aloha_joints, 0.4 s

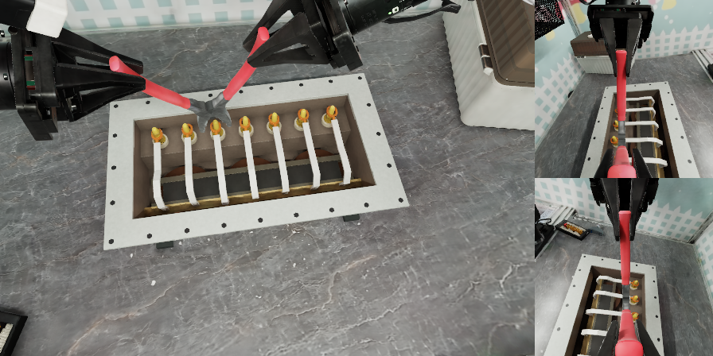R joints 23 115 119 -61 -55 -65, 370 6 301, -5 87 -49, 97 15 18, 15. L joints -3 90 78 -39 69 61, 350 136 295, 20 -94 -29, -97 -15 -19, 15. Camera 102 23 565, 42 -5 -91, -9 -100 1
[-0.054, 1.564, 1.366, -0.688, 1.200, 1.065, 0.16, 0.406, 2.008, 2.075, -1.072, -0.964, -1.134, 0.16]

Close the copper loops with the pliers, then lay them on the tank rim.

[-0.055, 1.556, 1.373, -0.703, 1.213, 1.065, 0.00, 0.396, 2.001, 2.062, -1.092, -0.959, -1.154, 0.00]
